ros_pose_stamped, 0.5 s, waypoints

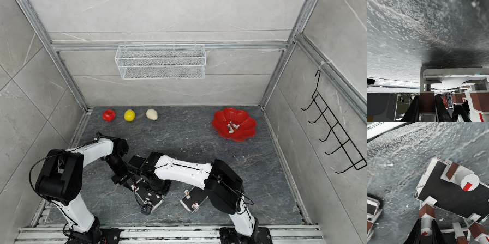R 164 47 75, 0 1 -100, 33 94 1, 14. L 192 170 55, -45 -43 -78, 68 -73 1, 17. Camera -122 -57 879, 65 0 -76, -1 -100 0
right_pose: {position: {x: 0.1644, y: 0.0474, z: 0.0754}, orientation: {x: -0.169, y: -0.986, z: -0.004, w: 0.002}}
right_gripper: {position: 0.0139}
left_pose: {position: {x: 0.1915, y: 0.1698, z: 0.0554}, orientation: {x: 0.880, y: 0.341, z: -0.304, w: 0.126}}
left_gripper: {position: 0.0173}

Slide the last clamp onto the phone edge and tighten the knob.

right_pose: {position: {x: 0.1627, y: 0.0469, z: 0.0751}, orientation: {x: -0.131, y: -0.991, z: -0.004, w: 0.006}}
right_gripper: {position: 0.0000}
left_gripper: {position: 0.0000}
